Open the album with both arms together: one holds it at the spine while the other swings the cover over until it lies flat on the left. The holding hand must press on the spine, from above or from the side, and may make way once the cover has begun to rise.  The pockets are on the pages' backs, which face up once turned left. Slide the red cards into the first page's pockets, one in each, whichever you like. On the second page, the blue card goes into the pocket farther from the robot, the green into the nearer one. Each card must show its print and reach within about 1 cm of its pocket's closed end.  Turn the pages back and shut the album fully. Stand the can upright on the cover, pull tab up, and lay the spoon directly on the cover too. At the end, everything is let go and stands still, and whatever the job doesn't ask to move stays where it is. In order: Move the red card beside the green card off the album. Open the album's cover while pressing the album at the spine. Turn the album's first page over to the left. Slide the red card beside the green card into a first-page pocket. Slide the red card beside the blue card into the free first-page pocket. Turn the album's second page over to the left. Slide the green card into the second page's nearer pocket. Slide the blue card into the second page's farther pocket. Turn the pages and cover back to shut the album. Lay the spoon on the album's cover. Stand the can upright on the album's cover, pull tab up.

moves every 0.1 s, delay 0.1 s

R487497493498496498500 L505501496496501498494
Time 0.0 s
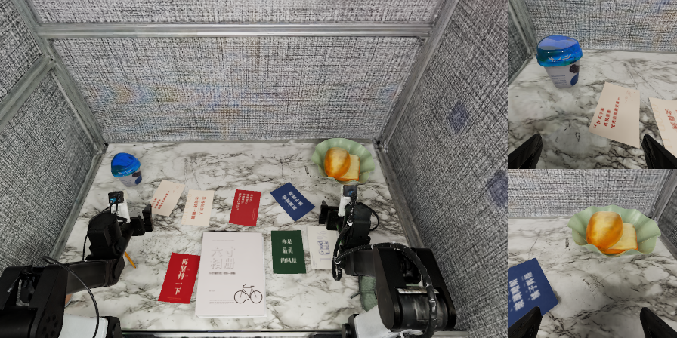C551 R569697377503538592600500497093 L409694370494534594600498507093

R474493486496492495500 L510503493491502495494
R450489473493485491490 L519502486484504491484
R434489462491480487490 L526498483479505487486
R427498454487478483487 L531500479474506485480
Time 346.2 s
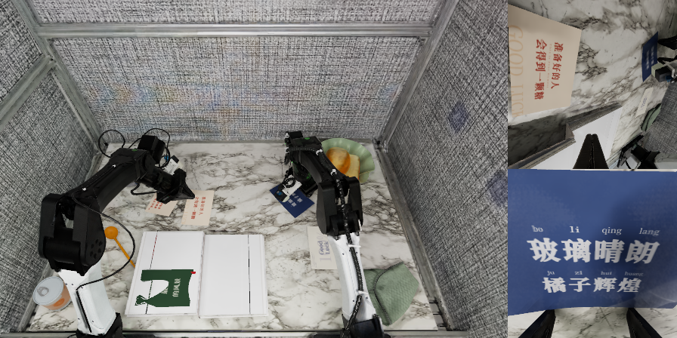C551 R547720405515598510439501579068 L454691377560579511578439516000

R487502491
R486502490
R484502488
R482502487
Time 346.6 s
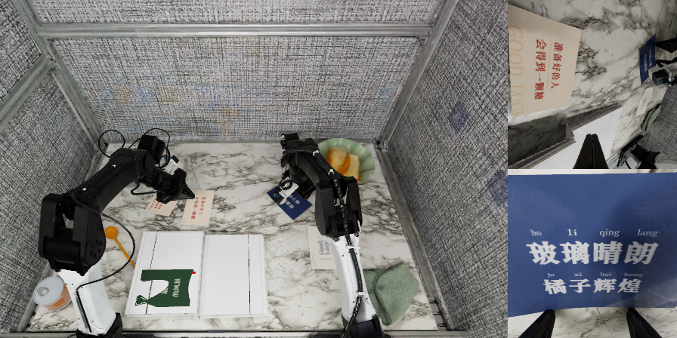C551 R544720402516598510439501579068 L454691377560579511578439516000

R481502487
R480502487
R480502487
R481502486
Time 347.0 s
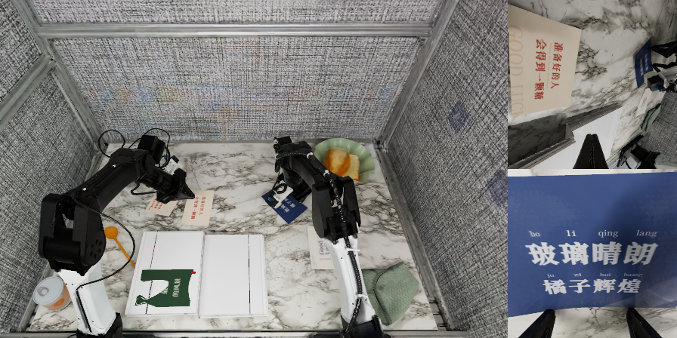C551 R539720398516598510439502579068 L454691377560579511578439516000

R481502487
R481502487
R482502488
R483502488
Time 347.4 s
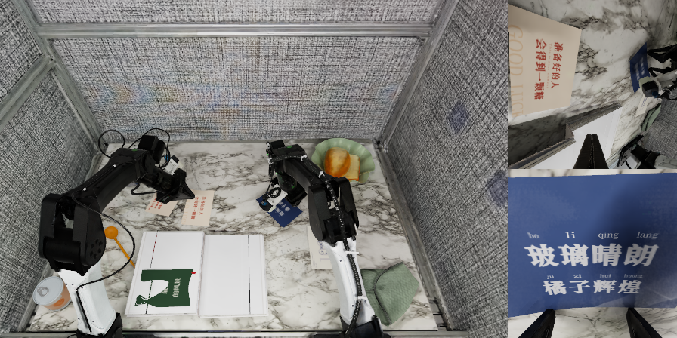C551 R534720395516598510438502579068 L454691377560579511578439516000

R484502490
R486502491
R488502493
R490502494
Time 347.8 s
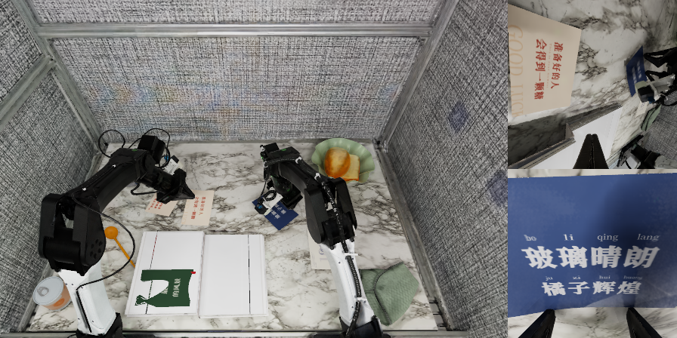C551 R531720392516598510439502579068 L454691377560579511578439516000

R493500496
R496498498
R498494500
R500491501
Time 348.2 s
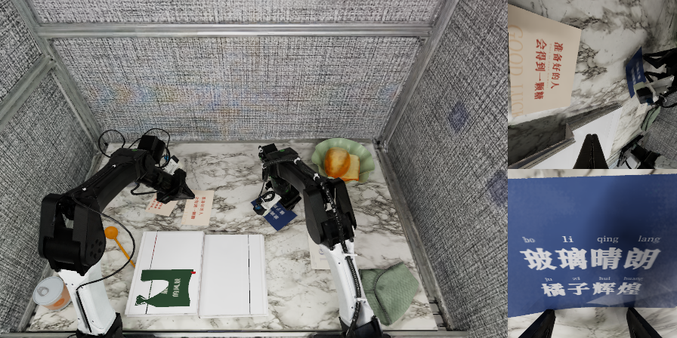C551 R530720391516598510439502579068 L454691377560579511578439516000

R502483498
R505475496
R506464488
R507455482
